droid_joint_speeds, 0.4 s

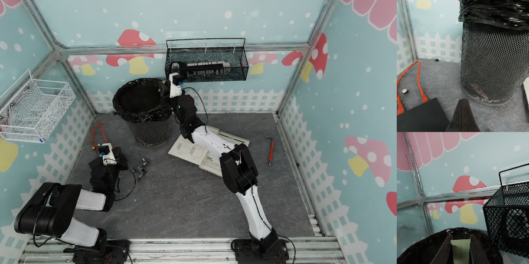R joints 36 130 111 36 2 11, 552 78 376, 80 52 30, 58 -79 -19, 17. L joints -6 89 13 72 -6 -6, 374 291 143, 100 2 -7, 3 -99 10, 0. Camera -115 -62 882, 63 -1 -78, -1 -100 0

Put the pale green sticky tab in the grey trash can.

[0.08, 0.32, 0.53, -0.22, -0.01, -0.18, 0.87, 0.00, 0.00, 0.00, 0.00, 0.00, 0.00, 1.00]
